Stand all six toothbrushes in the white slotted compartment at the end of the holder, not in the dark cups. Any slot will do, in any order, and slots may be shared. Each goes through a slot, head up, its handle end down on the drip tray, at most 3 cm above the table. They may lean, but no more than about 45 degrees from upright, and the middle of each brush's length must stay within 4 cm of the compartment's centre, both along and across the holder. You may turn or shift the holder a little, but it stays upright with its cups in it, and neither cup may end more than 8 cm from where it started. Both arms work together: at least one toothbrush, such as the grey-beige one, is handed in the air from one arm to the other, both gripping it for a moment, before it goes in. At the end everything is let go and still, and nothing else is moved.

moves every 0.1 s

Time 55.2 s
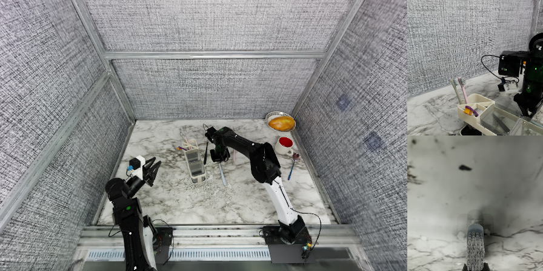C550 R521709377500600499598500518006 L449649344556496583583502444029

R492461506512488513496
R489449509516485517496
R486440509520482520496
R483438512522481522496
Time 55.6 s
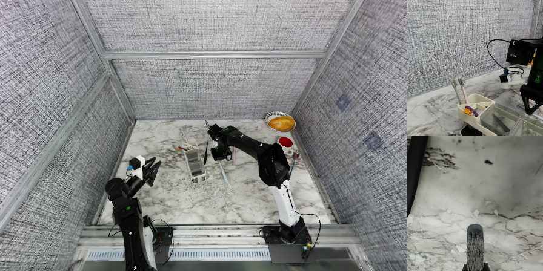C550 R519701376490599506595508529006 L449649344556496583583502444029

R484442510521481522496
R484446510521481521496
R483447510521481521496
R482445509521480521496
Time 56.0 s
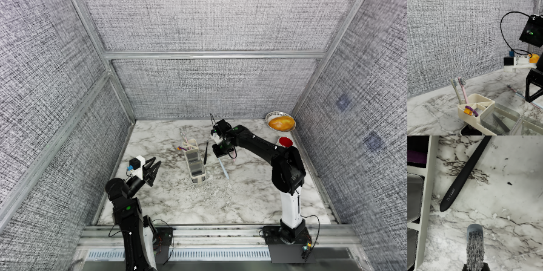C550 R516687377469593519586519548006 L449649344556496583583502444029

R480442509522480521496
R479441509522480522496
R479441508523480522496
R478441507523480522496
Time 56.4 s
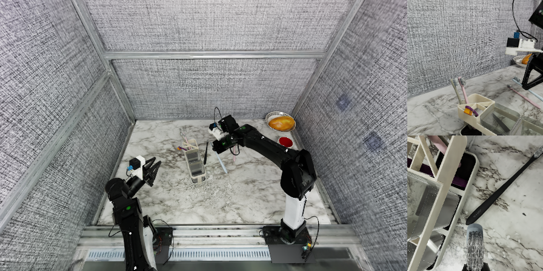C550 R511675378451583525573524564006 L449649344556496583583502444029

R478440506523481522496
R477439505523480522496
R476436505524480522496
R476434505525480523496
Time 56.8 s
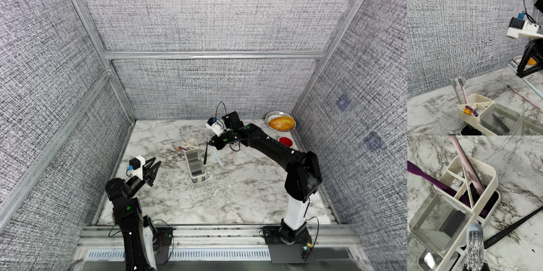C550 R505664379434570527557525578006 L449649344556496583583502444029

R474434507525480523496
R472432509526480524496
R472434509526481523496
R471438509526481523496
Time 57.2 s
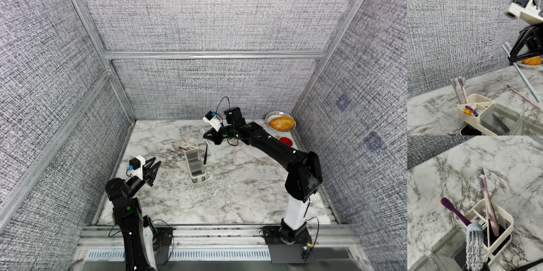C550 R498652381418552525540520589006 L449649344556496583583502444029

R468447506524481522496
R466454503523481521496
R464456501522481520496
R463454498523480521496
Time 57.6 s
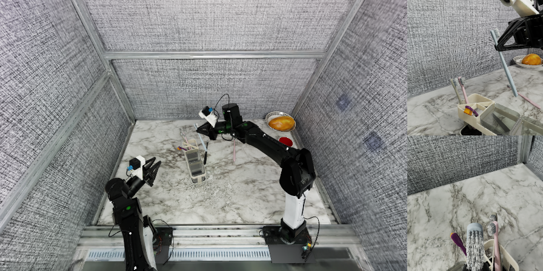C550 R489645384408535519524512596006 L449649344556496583583502444029

R461456498523481520496
R461462496522483518496
R469469495518487515496
R476476496514491511496
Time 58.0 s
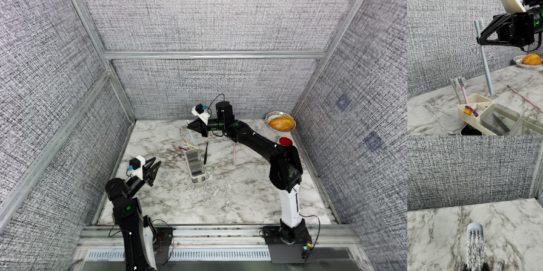C550 R480640385403522511512503599006 L449649344556496583583502444029

R481480497511495508496
R483482498509497506496
R484484497508498505496
R486487499507499504496
